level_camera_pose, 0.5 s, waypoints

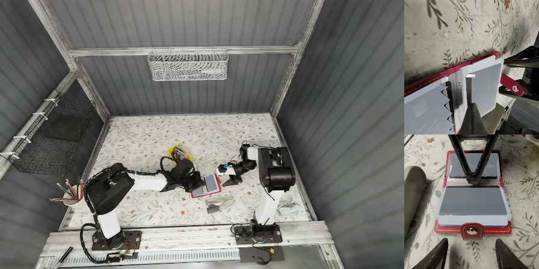R 97 864 394, -72 66 -19, -24 1 97, 54. L -2 860 371, 71 69 16, 66 -73 17, 0. Camera 886, -1 78 63, 100 1 0
R524716348428566481476501597054 L499715343571569516566427517000

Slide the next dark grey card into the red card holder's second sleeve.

R523708348437576485477500597055 L500715343571568516566427517000
